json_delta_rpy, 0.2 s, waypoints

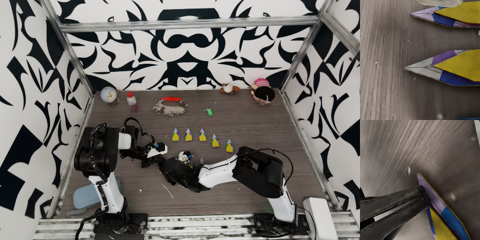R 228 160 29, 54 59 -61, -41 -44 -80, 34. L 268 166 16, 2 -78 -62, -100 -2 -1, 2. Camera -148 70 882, 60 1 -80, 1 -100 -1

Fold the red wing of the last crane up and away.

{"right": {"position": {"x": -5.4, "y": -9.3, "z": -29.7}, "rotation": {"roll": -0.9, "pitch": 0.6, "yaw": 0.8}}, "left": {"position": {"x": -2.1, "y": 3.4, "z": -4.6}, "rotation": {"roll": 1.9, "pitch": 1.1, "yaw": 0.4}}}
